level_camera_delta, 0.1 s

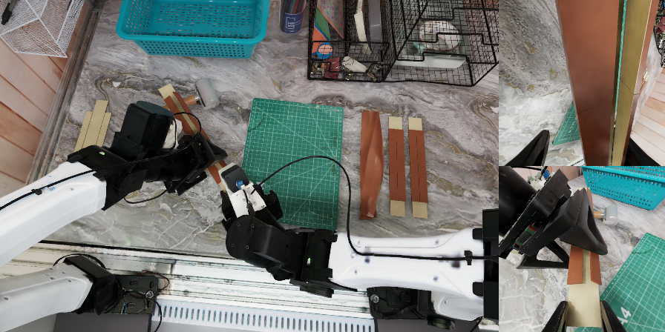R -54 611 185, -49 46 74, 84 3 54, 29. L -102 637 249, 58 76 28, 67 -64 37, 64. Camera 721, -3 93 36, 100 4 0

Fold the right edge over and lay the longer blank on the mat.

R505497506489505524471 L508501510512499484499
